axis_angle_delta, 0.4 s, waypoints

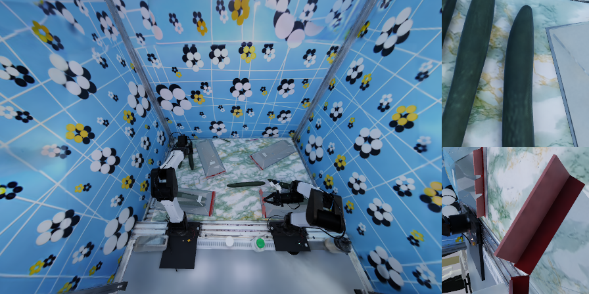R 138 -195 89, 5 90 -43, -1 -43 -90, 1. L 495 336 147, 66 14 -74, 21 -98 0, 55. Camera -135 45 915, 65 3 -76, 1 -100 -4

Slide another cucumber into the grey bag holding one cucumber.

right position: 0.1 0.0 -0.1; rotation: -0.04 0.41 -0.91 0.8; gripper: 0.0
left position: 3.5 0.4 -3.7; rotation: 0.11 -0.99 -0.07 0.7; gripper: 5.6
